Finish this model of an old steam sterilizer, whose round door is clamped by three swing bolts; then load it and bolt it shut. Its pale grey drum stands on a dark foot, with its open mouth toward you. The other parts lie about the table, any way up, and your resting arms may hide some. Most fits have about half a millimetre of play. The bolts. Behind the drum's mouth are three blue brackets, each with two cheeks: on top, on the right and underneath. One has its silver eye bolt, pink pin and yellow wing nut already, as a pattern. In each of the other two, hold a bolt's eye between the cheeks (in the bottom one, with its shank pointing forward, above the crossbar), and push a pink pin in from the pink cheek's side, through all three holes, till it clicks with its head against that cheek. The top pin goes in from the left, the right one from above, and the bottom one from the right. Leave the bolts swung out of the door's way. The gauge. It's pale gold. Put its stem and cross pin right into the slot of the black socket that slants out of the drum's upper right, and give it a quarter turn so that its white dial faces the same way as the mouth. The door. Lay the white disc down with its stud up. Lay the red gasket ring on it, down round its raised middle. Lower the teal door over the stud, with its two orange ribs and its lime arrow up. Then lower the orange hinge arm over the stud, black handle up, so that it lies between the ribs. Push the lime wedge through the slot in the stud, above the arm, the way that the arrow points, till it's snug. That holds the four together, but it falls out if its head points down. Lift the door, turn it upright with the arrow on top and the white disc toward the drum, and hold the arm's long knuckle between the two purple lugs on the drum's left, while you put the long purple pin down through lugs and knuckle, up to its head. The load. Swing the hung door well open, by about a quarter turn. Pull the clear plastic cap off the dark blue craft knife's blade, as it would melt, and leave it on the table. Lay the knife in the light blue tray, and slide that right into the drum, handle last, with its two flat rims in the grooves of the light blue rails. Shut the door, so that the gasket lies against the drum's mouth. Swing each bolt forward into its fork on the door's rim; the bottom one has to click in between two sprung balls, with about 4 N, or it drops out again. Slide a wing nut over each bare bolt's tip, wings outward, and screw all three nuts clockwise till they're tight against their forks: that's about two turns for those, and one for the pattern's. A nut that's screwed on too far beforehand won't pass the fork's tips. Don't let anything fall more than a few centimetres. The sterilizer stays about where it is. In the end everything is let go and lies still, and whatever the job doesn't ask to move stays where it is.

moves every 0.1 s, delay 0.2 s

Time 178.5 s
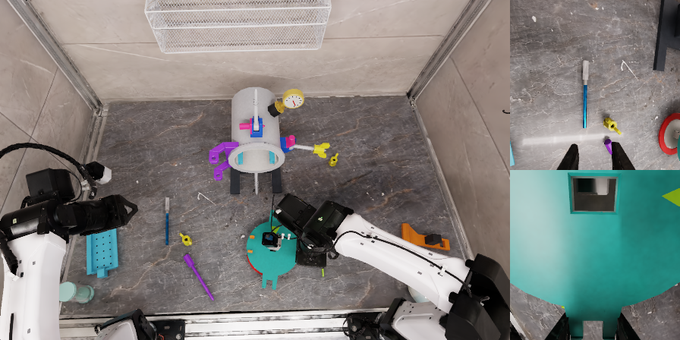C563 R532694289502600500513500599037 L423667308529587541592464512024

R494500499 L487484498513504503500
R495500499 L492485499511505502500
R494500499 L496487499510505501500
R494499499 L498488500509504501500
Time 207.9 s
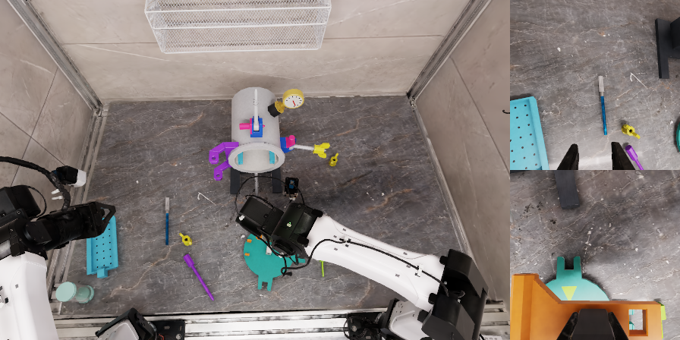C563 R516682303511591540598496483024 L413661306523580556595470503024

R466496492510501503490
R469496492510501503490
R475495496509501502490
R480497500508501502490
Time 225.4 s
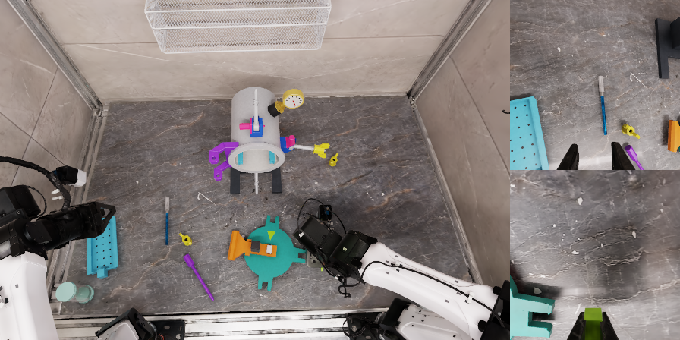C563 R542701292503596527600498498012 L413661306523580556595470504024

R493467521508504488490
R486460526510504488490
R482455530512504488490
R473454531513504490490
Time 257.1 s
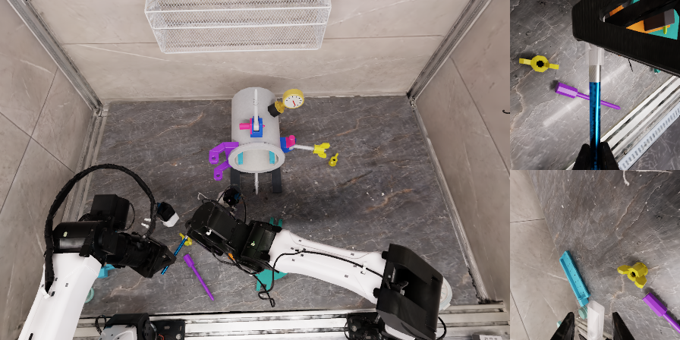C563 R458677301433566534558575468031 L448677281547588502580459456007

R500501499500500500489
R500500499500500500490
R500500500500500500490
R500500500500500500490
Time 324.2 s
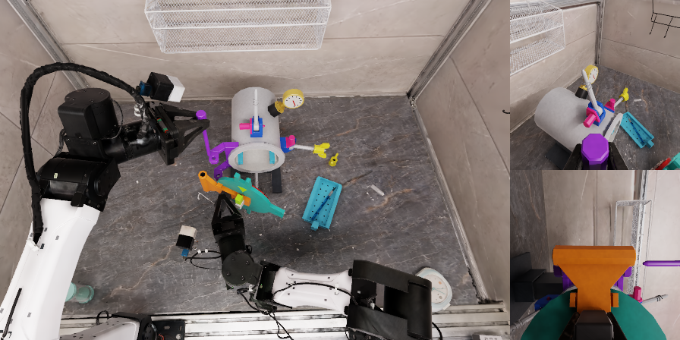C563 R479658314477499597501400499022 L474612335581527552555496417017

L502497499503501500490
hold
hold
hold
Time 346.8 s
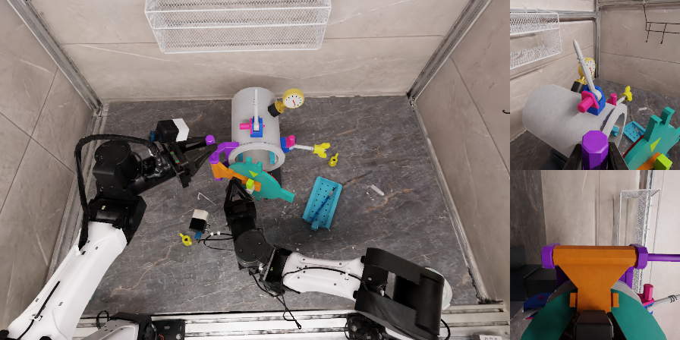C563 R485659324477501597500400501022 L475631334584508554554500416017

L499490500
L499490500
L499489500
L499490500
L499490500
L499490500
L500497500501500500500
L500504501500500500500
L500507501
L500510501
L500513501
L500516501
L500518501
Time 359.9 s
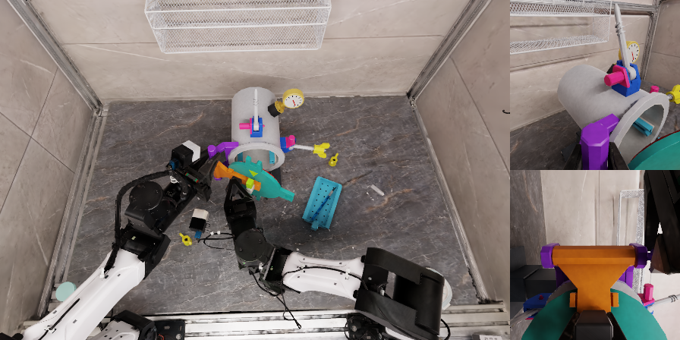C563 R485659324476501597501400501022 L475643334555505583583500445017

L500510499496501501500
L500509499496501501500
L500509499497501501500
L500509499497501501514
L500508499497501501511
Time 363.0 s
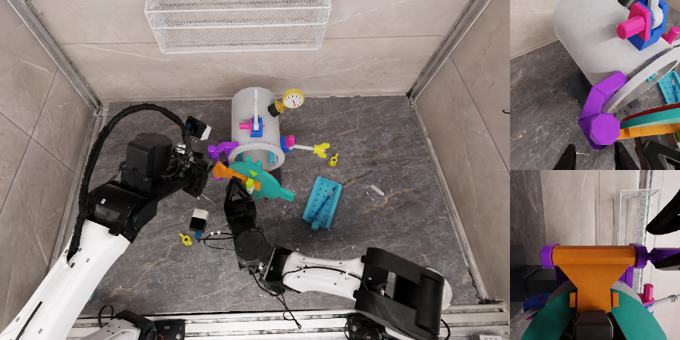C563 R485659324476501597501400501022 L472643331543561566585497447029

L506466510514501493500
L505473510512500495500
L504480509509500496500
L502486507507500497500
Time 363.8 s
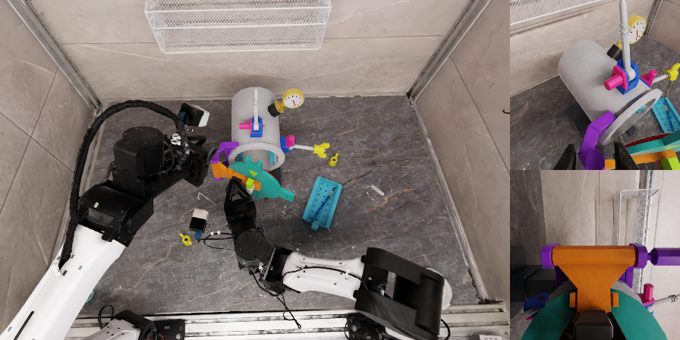C563 R485659324476501597501400501022 L474631334549546574583500445029

L499502500
L499502500
L499502500
L499502500
L499502500
L499502500
L499502500
L499502500
L498511496494500503471
L496519492489500506471
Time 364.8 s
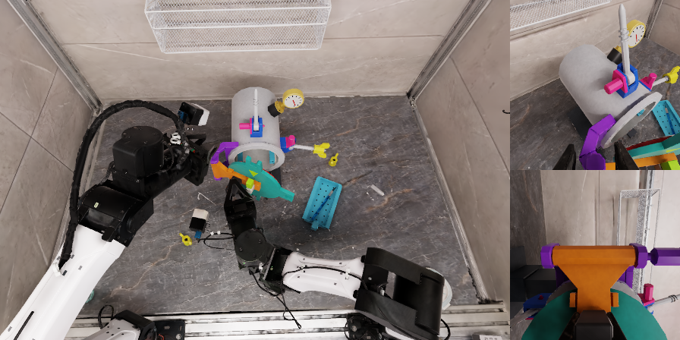C563 R485659324476501597501400501022 L475630334549545574583500445029

L496521491488500507490
L496520493484499510500
L496520495481499512500
L496518496479498514500
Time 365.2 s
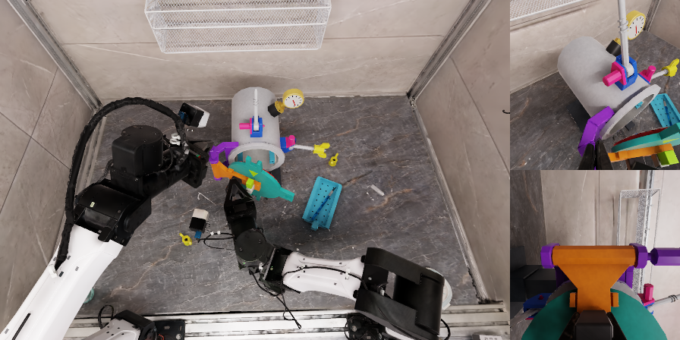C563 R485659324476501597501400501022 L474631332548551571583499444000

L496520493478499516500
L495521492477499516500
L495521492477499516500
L496519495479499515500
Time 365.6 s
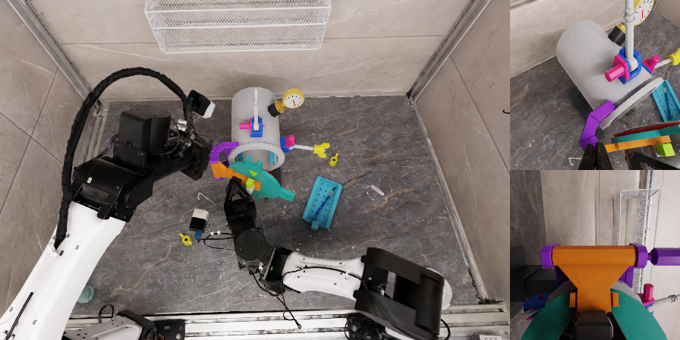C563 R485659324476501597501400501022 L474630334543564564583499445000

L499516497482499513500
L499515498486499511500
L499515498489499509500
L497516495491499507500
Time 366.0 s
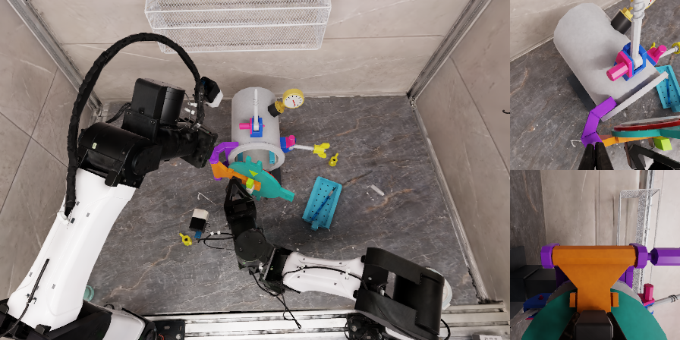C563 R485659324476501597501400501022 L475628336536576554584499445000

L497516495493500506500
L498515496494500505500
L499514498495500504500
L499513499495499504500
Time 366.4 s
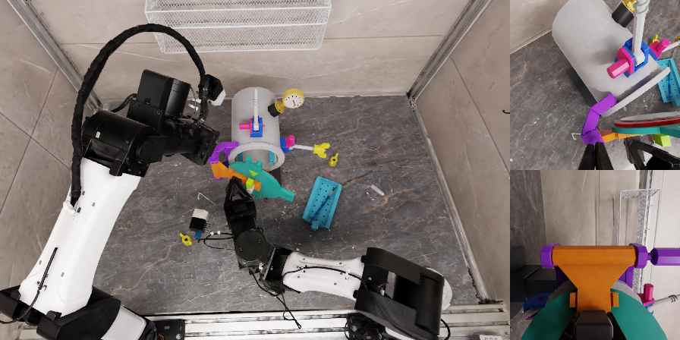C563 R485659324476501597501400501022 L475629335534579551584500445000

L500513499496499503500
L500512499496499503500
L499508499497500502500
L499506499
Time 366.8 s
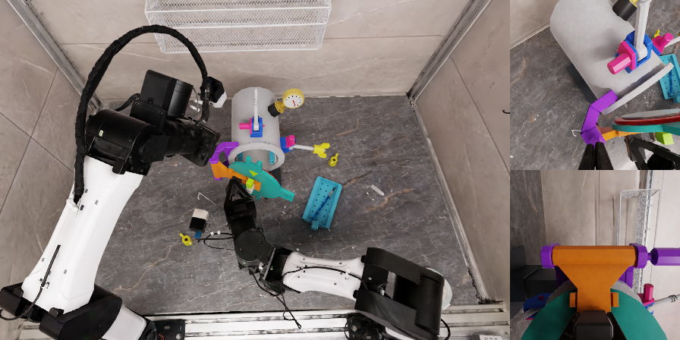C563 R485659324476501597501400501022 L475630335532581549584500445000

L499504500
hold
hold
hold
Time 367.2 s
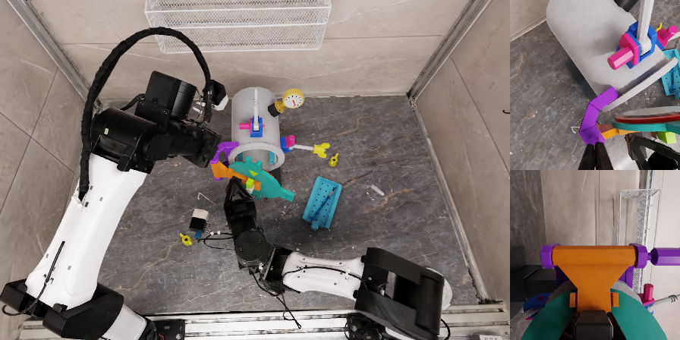C563 R485659324476501597501400501022 L475632335531583547584500445000

L500502501
L500505501
L500507500
L500506501
L499505499501500500500
L498508497498500501500
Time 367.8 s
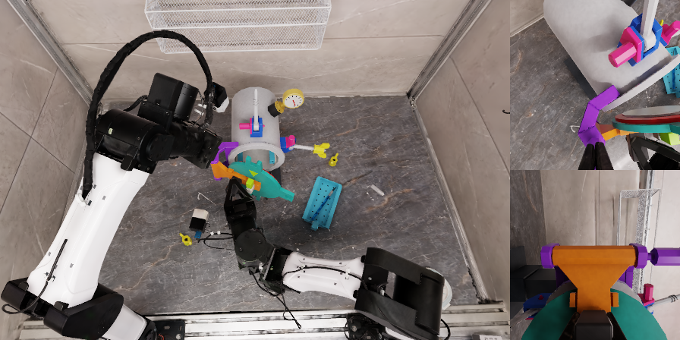C563 R485659324476501597501400501022 L475634335531583546584500445000

L497511495496500502500
R500500499499500499490 L496514494495500503500
L496514494495500503500
R500499499498500500490 L496516493494500503500
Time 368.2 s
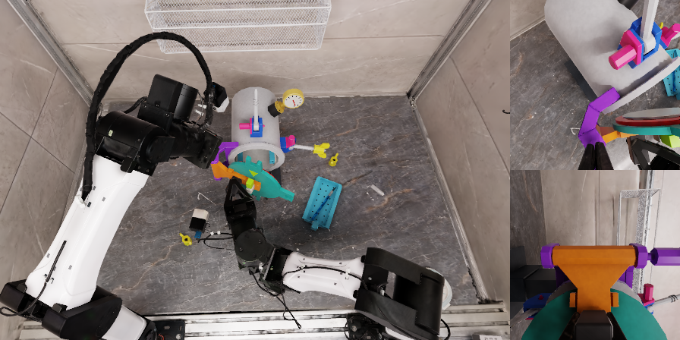C563 R485659324476501597501400501022 L475634335531583547584500445000

R501499500497501500490 L496518493493500503500
R501499499497501500490 L496518493493500503500
R501499499496500499490 L496518493493500503500
R501500500498501500490 L495518493493500503500
R500500500500500500490 L496517492493500503500
R500501500 L496517492493500503500
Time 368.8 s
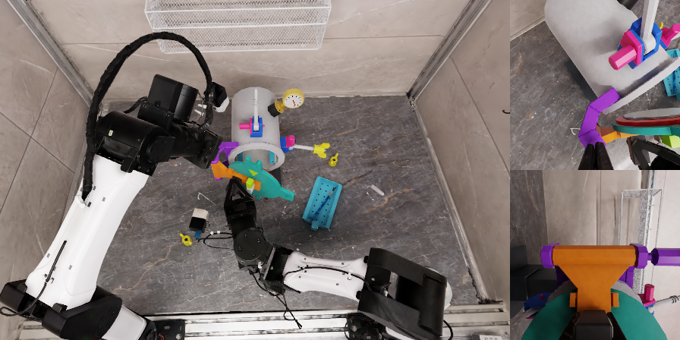C563 R485659324476502597500400502022 L475634335531583547584500445000

R500501500503500500490 L497517492493500503500
R500501501504500500490 L496517492493500504500
R500502501505500500490 L496517492493500504500
R500502501505500500490 L496517493493500504500
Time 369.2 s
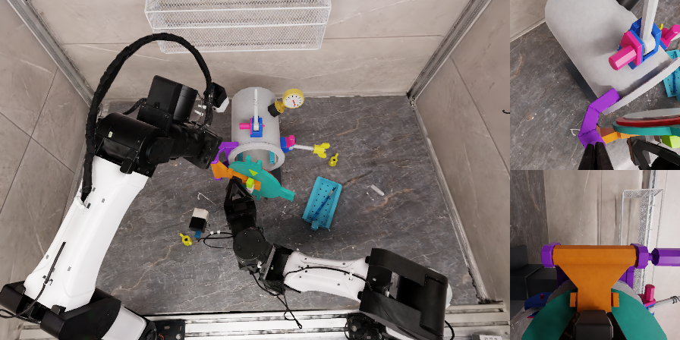C563 R485659324476503597500400503022 L475634335531582548584500445000

R500502501506500500490 L495517493493500504500
R500501501504500500490 L497516494493500503500
R500501500502500500490 L497515494494500503500
R500500500 L497515494494500503500
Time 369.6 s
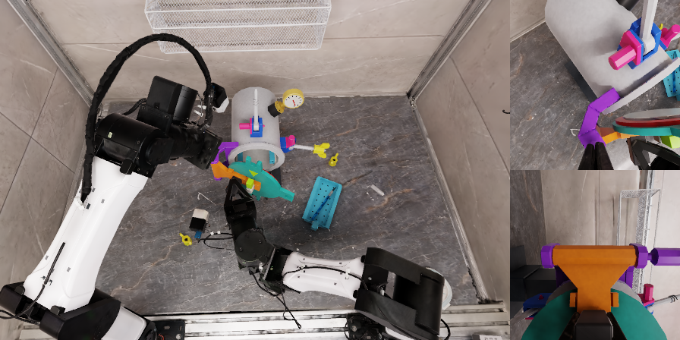C563 R485659324476500597500400500022 L475634335531582548584500445000

R500500500500500500490 L497515494493500503500
L497515494493500503500
L497515494493500503500
L498515494493500503500
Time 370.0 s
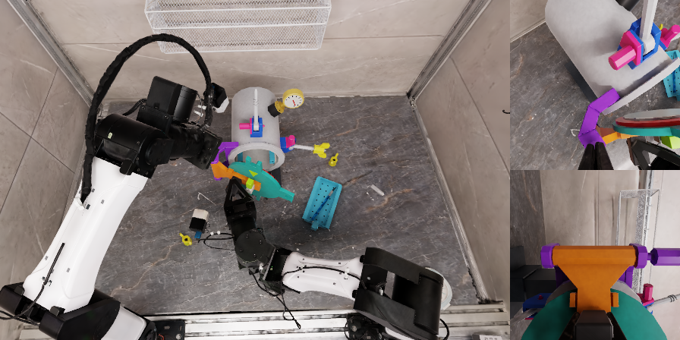C563 R485659324476500597500400500022 L475634335531582548584500445000

L498515494493500503500
L498515494493500503500
L497515494493500504500
L497515494493500503500
L497515494493500503500
L497515494493500503500
L498515494493500503500
L498515494493500503500
L498515494493500503500
L497515494493500503500
L497518494493500504500
L496520494492500504500
R500500500500500501490 L496520494492500504500
R499501500 L496520494492500504500
R499501500500500502490 L497520494492500504500
L497520494492500504500
L497520494492500504500
R500501500 L497520494492500504500
R500500500500500501490 L497520494492500504500
L497520494492500504500
R500500500500500500490 L497520494492500504500
L497520494492500504500
R501499500500500499490 L497520494492500504500
L497520494492500504500
R501499500500500498490 L497520494492500504500
L497520494492500504500
L497520494492500504500
L496520494492500504500
R500500500500500499490 L497520494492500504500
L497520494492500504500
L497520494492500504500
L497520494492500504500
L497520494492500504500
L497520494492500504500
L497520494492500504500
L497520494492500504500
L497520494492500504500
L497520494492500504500
L497520494492500504500
L497520494492500504500
L497520494492500504500
L497520494492500504500
L497520494492500504500
L500500500500500500500
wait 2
L499502499
R500500500500500501490 L499505497497500501500
L498508497496500502500
R499501500 L497511496495500503500
R499501500500500502490 L497514495494500503500
R499501500500500503490 L497516495493500503500
R499501500500500503490 L497517495493500504500
R499502500500500505490 L497516495493500504500
R499502501500500506490 L497516495493500503500
R499502501500500506490 L497516495493500503500
R498502500500500506490 L497516495493500504500
R498502500500500506490 L497516495493500504500
R498502500500500506490 L497516495493500503500
R499502501500500506490 L497516495493500503500
R499502501500500506490 L497516495493500503500
R499502501500500506490 L497516495493500503500
R498502500500500506490 L497516495493500503500
R498502500500500506490 L497516495493500503500
R499502501500500506490 L497516495493500503500
R499502501500500506490 L497516495493500503500
R499502501500500506490 L497516495493500503500
R498502500500500506490 L497516495493500503500
R499501500500500505490 L497516495493500503500
R500501500500500503490 L497516495493500503500
R500500501500500501490 L497516495493500503500
R501500501500500500490 L497516495493500503500
R501499500500500498490 L497516495493500503500
R501499500500500497490 L497516495493500503500
R501498500500500495490 L497516495493500503500
R502498500500500494490 L497516495493500503500
R501497500500500494490 L497516495493500503500
R501497499500500494490 L497516495493500503500
R501498499500500494490 L497516495493500503500
R501498499500500494490 L497516495493500503500
R501498500500500494490 L497516495493500503500
R501498500500500494490 L497516495493500503500
R501498500500500494490 L497513496495500503500
R501498499500500495490 L498507498497500502500
R501499500501500496490 L499506498
R501499500501500497490 L499506498
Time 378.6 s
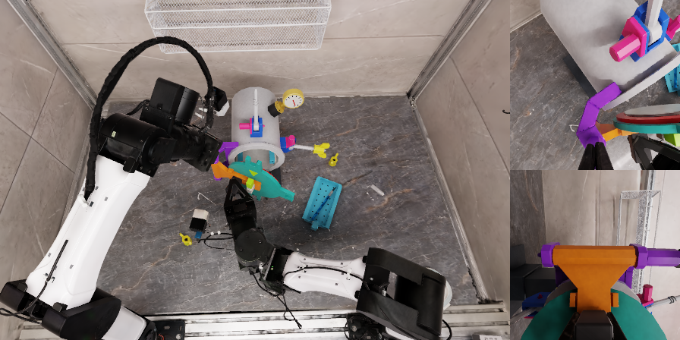C563 R485658324476501597499400501022 L475637334530584545584499445000

R501499500501501497490 L498506498
R501499500501500497490 L498506498
R501499500501501497490 L499506498
L499506498
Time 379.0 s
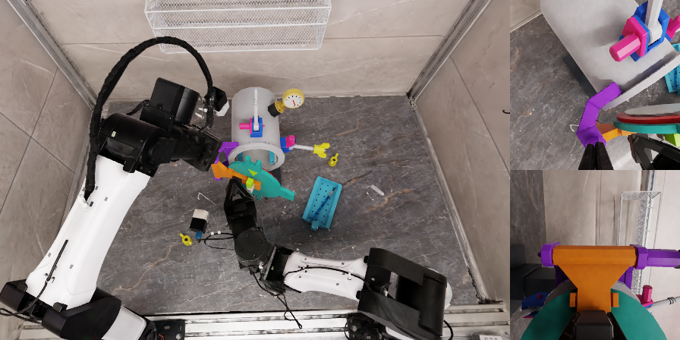C563 R485658324476501597498400501022 L475637334530584545583500445000

L499506498
L499506498
L499506498
R502500500501501498515 L499506498498500501535
R502499500501501498515 L499506498498500501535
R501498500500500502511 L497507499498499502523
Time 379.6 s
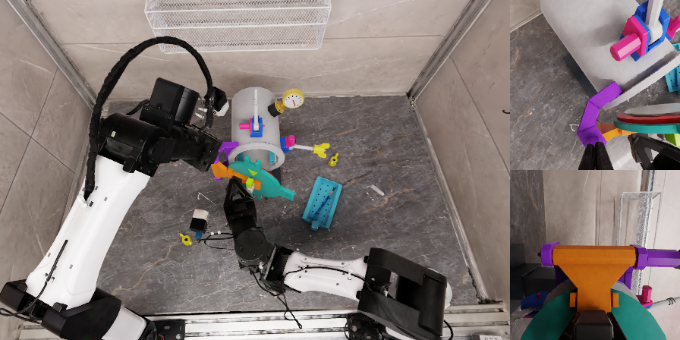C563 R485659324476502597495400500023 L475637334531584545583499445006

R498493500500499511500 L498498505
R498493500500499513500 L503479511509499496500
R498493500500498513500 L504473510511500495500
R500493495500500513500 L502470505509500495500
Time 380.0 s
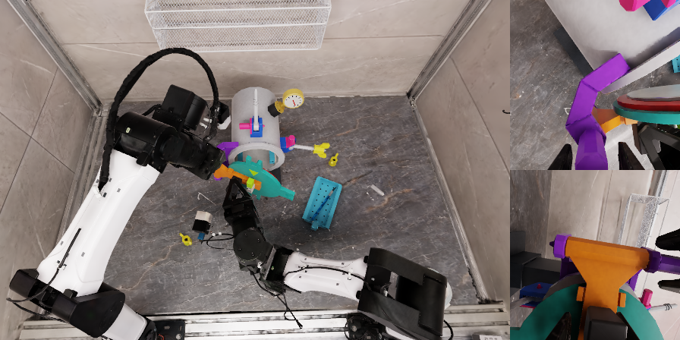C563 R486660324478503597484401500036 L473646331525591533583497445034

R502493490500501513500 L499469499507500497500
R504496480499500511500 L497466491505500498500
R504496470499499509500 L495466484503500499500
R505499468497498509500 L492464478504499499500
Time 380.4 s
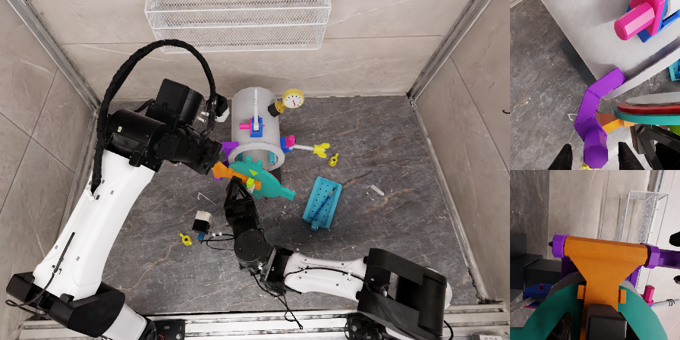C563 R486660323478503598489401501036 L473639332527588539584499445034

R505502472496499509500 L490464473504498499500
R508506483495500510500 L493466474508497497500
R509509490494502511500 L498464476511496495500
R510509493493502511500 L507479482512495494500
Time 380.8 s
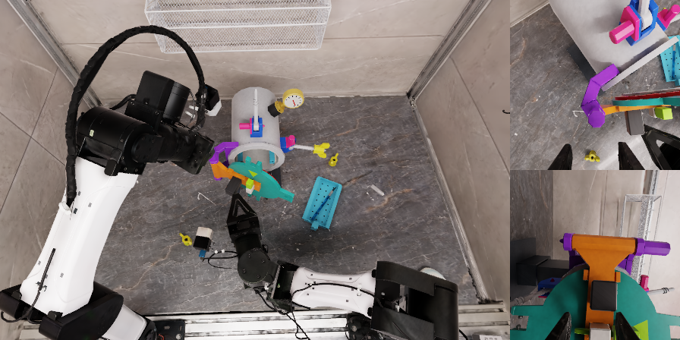C563 R488661314476504597494400503036 L470629328526586544585501447034

R509508493493502512500 L514496491511495494500
R509508493493502513500 L521515498509494494500
R510509493493502513500 L525521504509493493500
R510510493493503513500 L525523503510493492500
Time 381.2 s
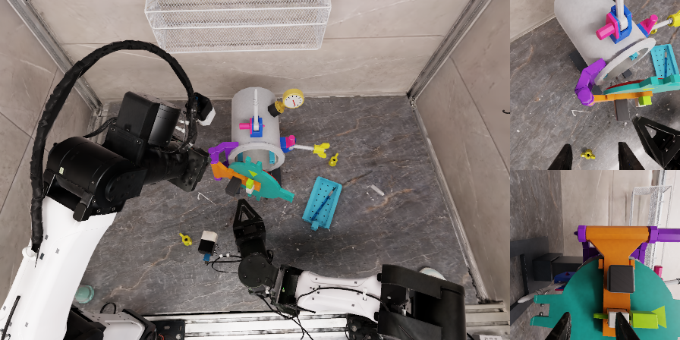C563 R491665312477508597501400509036 L471624320528581552586503449034

R511510493493503513500 L524521501511494491500
R511510492493503514500 L520519500511494491500
R513512492492504514500 L518518501510495491500
R516515491491505515500 L516515505509495491500
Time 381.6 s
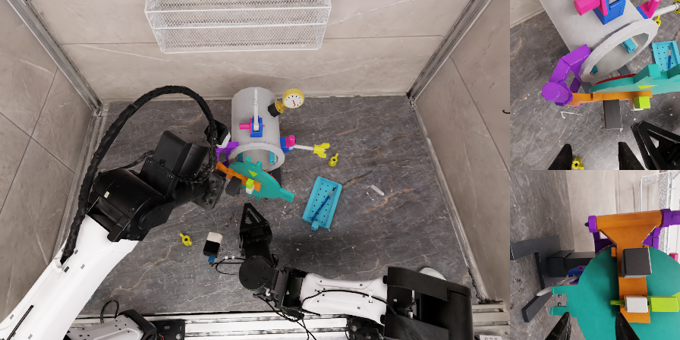C563 R494668310478513597510402515036 L477638317527579555588504452034

R518517491491506515500 L515513507508496492500
R524521489490508518500 L514510507508496492500
R527523487489509520500 L513509506507497493500
R530524487488511522500 L510510503506498493500
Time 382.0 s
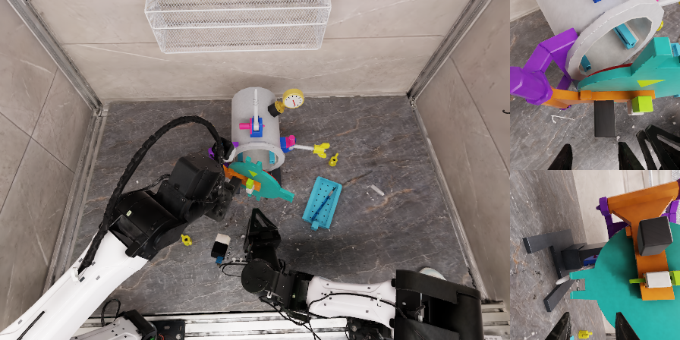C563 R498674308480519596520405523036 L480647316527576558589503455034

R530523488488513524500 L508511501505498494500
R527523493489515525500 L507509499504499495500
R525524496489517525500 L507505499504499496500
R524524498490518524500 L507498500504499496500
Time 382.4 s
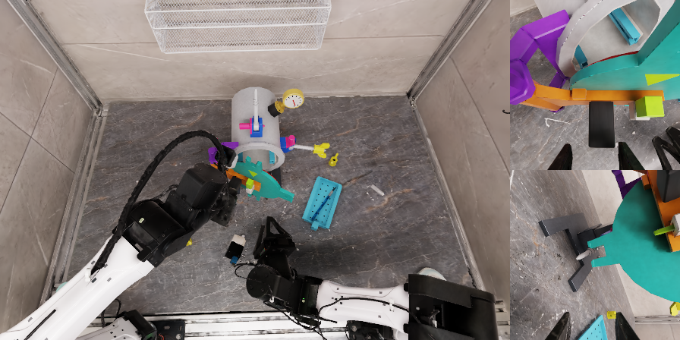C563 R506681305485528595539414531036 L481654316528575560590502457034

R524523500490519524500 L505496501503499496500
R523522500491520523500 L505494501503499497500
R523522501492521523500 L504495500503500497500
R521521501493521523500 L504495500503500497500
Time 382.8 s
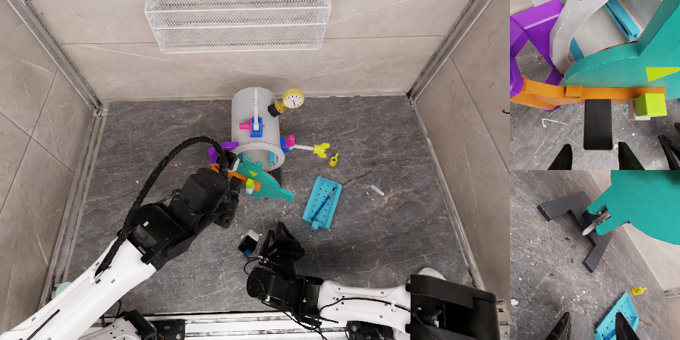C563 R513688304492535593561428532036 L482655316528574561590501457034

R521520500494522523500 L504495500503500497500
R521518500495522522500 L503496500502500498500
R521517499495523522500 L502498500
R523516498496523521500
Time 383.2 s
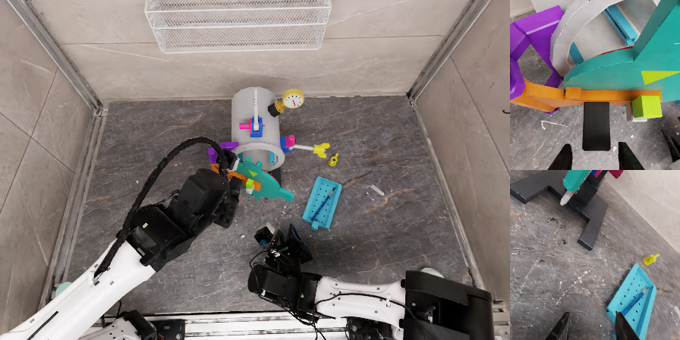C563 R520693304503541591579444523036 L483654316529573562590501457034

R524515497497524520500
R526514496498524519500
R526513495499525518500
R527511495501525517500
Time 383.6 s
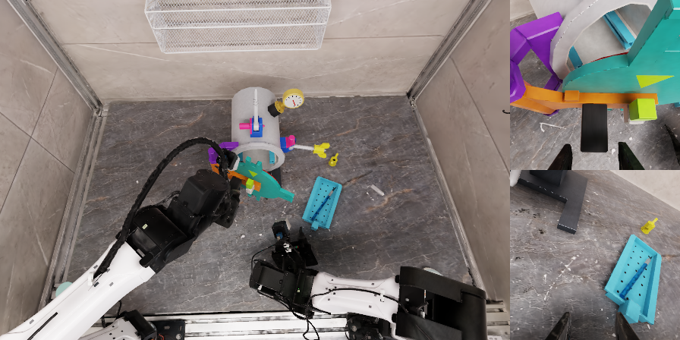C563 R526697304513546588592462506036 L483654316529572563590500457034

R527509495502525516500
R521506495501519512500
R520504495502517510500
R518503496502516509500
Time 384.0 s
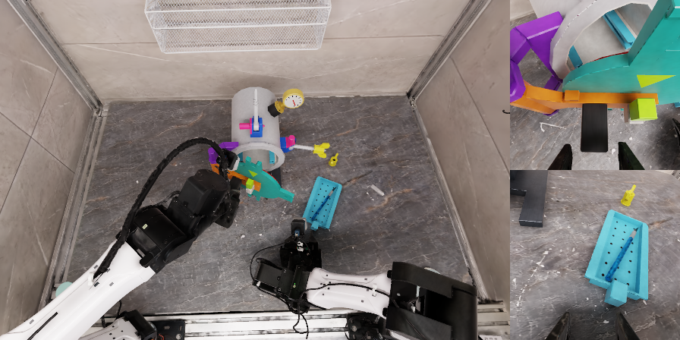C563 R533700303524549584596478485036 L483654316529572563590500457034

R517503496502515507500
R515502497501513505500
R514502497502512505500
R514501497502513505500
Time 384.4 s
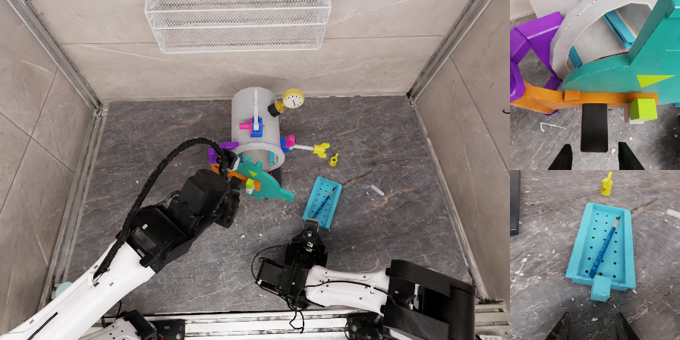C563 R537701303530550581595489471036 L483654316529572563590500457034

R514501497503514505500
R511501498502511503500
R511501498502509502500
R511500498501508502500
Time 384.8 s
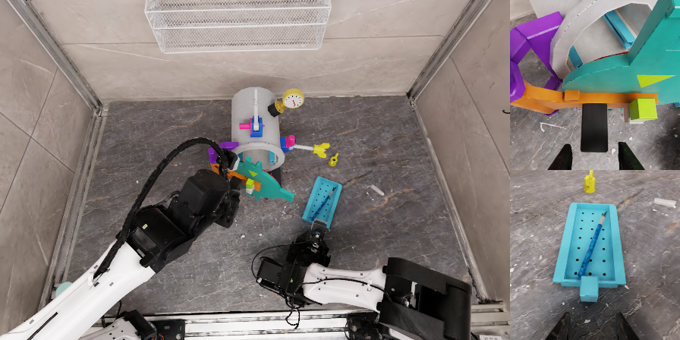C563 R539701302535551579592498461036 L483654316529572563590500457034

R509500498500507500500
R508500498500505498500
R506500498499503497500
R506500498499502497500
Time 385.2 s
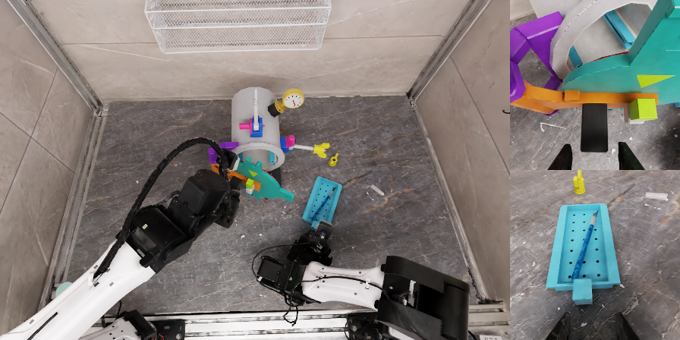C563 R541701302537551578589503455036 L483654316529572563590500457034

R505500498499502496500
R505500498499502497500
R504500499499501497500
R503499499
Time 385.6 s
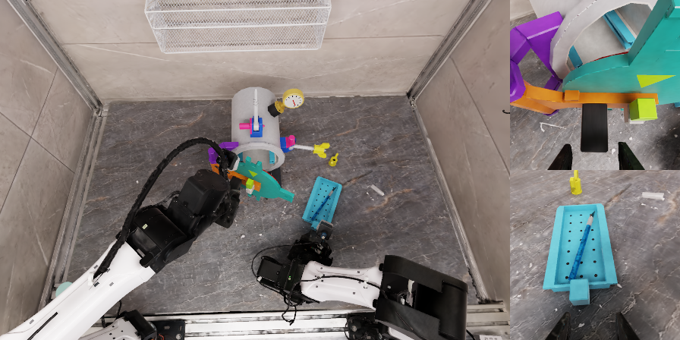C563 R541701302539550577589503454036 L483654316529572563590500457034

hold
hold
hold
hold
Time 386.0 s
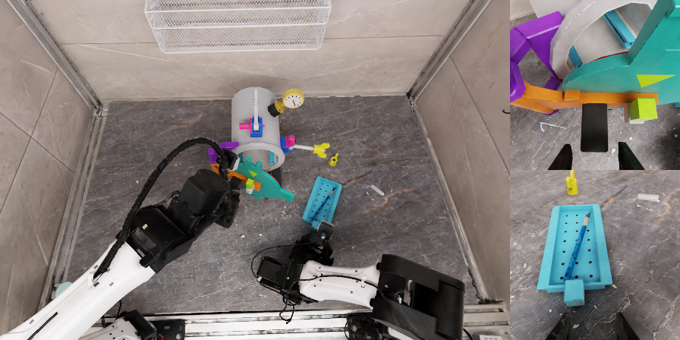C563 R542701302540550577588500453036 L483654316529572563590500457034

hold
R494498505505498501496 L504493506506500496500
R489496510510497501500 L508486512512500492500
R486500513513495500500 L508487511517500489500
R484504514515493498500 L506486509521501487500
R488506515513493497500 L504491505520501488500
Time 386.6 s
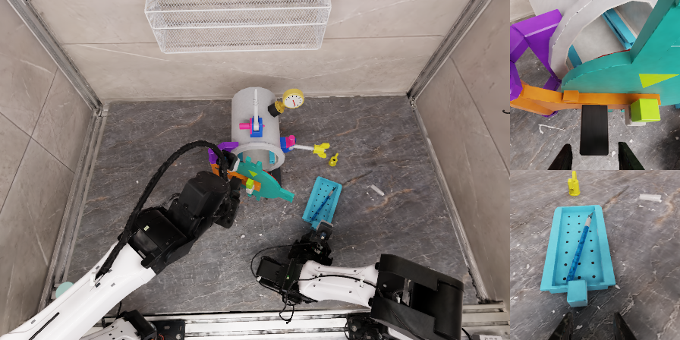C563 R541702303540549578589502454033 L483655317531570565591500458034

R493506514511493496500 L503494505519501489500
R496503511508495496500 L505489507515501492500
R500501511506497497500 L506490510511501494500
R504500512505498497500 L507489513509500495500
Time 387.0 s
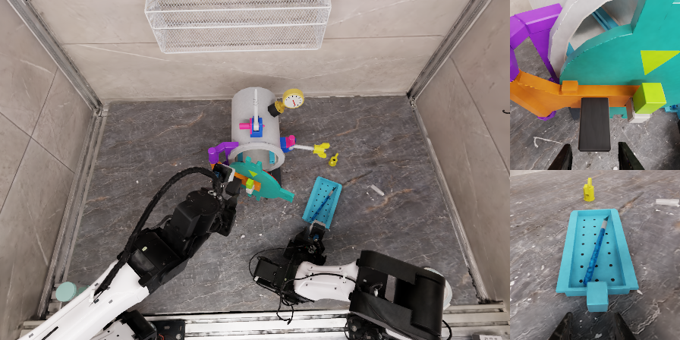C563 R538705306536541584591505459033 L483659316536559573590499456034

R507500511504499496500 L505494512508500496500
R507500509503499496500 L504500511505500497500
R506499508503499496500 L504502512503500499500
R508499506503499496500 L505501513
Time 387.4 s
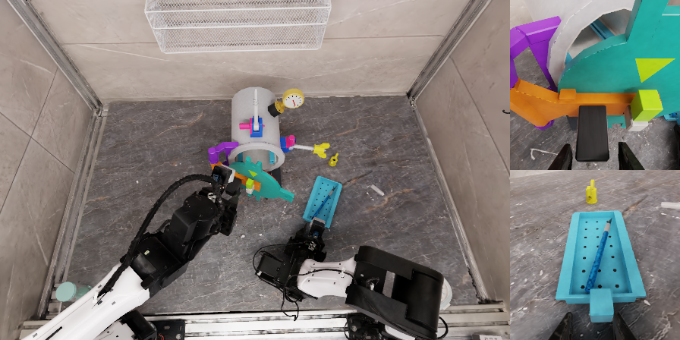C563 R539706309536540585591504460033 L484659317538553576590499456034

R508499505503499495500 L504500512
R507499504502499496500 L503498511
R506498504503499496500 L503498510502500498500
R505498502503499497500 L503497509
